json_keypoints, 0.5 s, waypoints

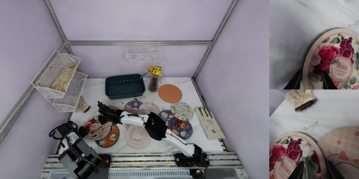R 289 305 27, 31 63 -71, 65 -69 -32, 40. L 183 409 21, 52 -1 -86, 59 -72 37, 34. Camera -131 58 877, 64 -1 -77, -2 -100 0
{"right": {"points": [251.4, 230.0, 111.9, 269.4, 326.1, 36.1, 308.7, 284.8, 17.0]}, "left": {"points": [120.7, 410.9, 123.8, 198.6, 389.7, 30.9, 166.8, 428.8, 11.1]}}

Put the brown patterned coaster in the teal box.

{"right": {"points": [240.2, 231.0, 109.1, 247.1, 333.3, 37.7, 291.1, 286.9, 9.5]}, "left": {"points": [101.5, 433.7, 119.4, 202.7, 390.8, 64.1, 180.1, 421.5, 25.6]}}
